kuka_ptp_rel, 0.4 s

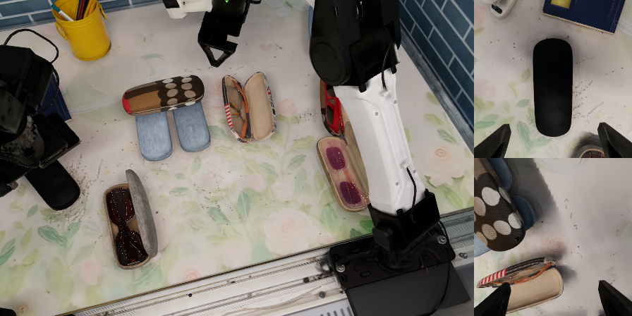R joints 21 132 127 -78 -4 -43, 441 -125 129, 8 15 -99, 89 -46 1, 89. L joints -23 84 56 -50 -15 -52, 276 231 99, 28 16 -94, 50 -87 0, 89. Camera -143 -11 694, 50 -12 -86, -25 -97 -1

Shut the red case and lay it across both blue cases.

R: PTP_REL {A1 -6.56, A2 -4.69, A3 -7.20, A4 1.92, A5 -1.86, A6 4.99}
R: GRIP(89.0)
L: GRIP(88.8)
